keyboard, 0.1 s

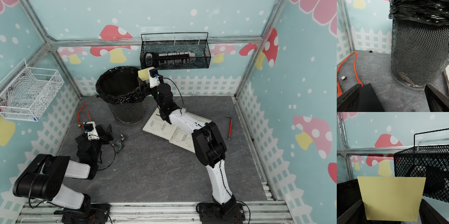R -110 543 667, -51 -18 84, 85 1 52, 74. L -356 738 487, -3 7 100, 99 -10 4, 94. Camera 882, 0 78 63, 100 0 0

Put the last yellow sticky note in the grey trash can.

R> a10 f1 w1 q1 x7
